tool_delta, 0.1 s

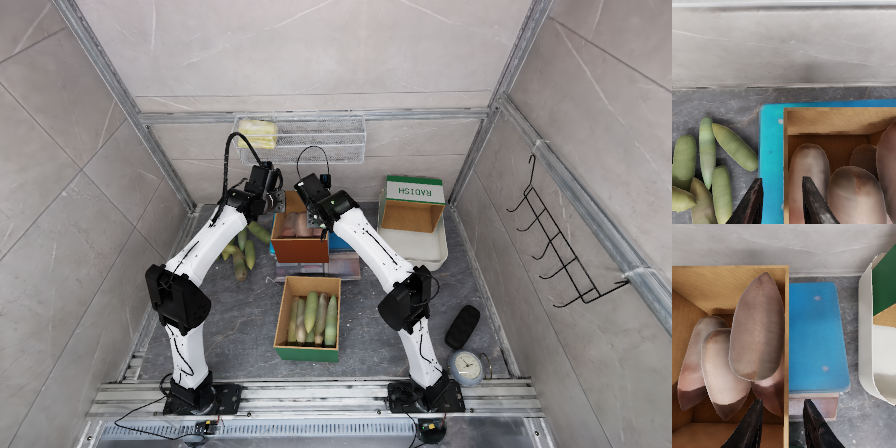R -40 645 554, -2 77 64, 100 2 1, 30. L -209 646 626, 1 69 73, 100 -1 0, 30. Camera 913, -1 78 63, 100 2 0

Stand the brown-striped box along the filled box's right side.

R499500502498500500499 L496501504500498500501
